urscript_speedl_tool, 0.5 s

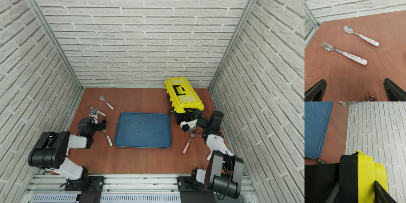R 208 693 466, -68 19 71, -2 -97 23, 53. L -377 827 500, -6 46 89, 99 13 0, 90. Camera 895, 1 78 62, 100 -1 0

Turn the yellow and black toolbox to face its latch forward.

speedl(in_tool([0.015, 0.000, 0.024, -0.02, 0.17, 0.01]), a=5) # right
rq_move(118) # right
speedl(in_tool([0.000, 0.000, 0.000, 0.00, 0.00, 0.00]), a=5) # left
rq_move(7) # left
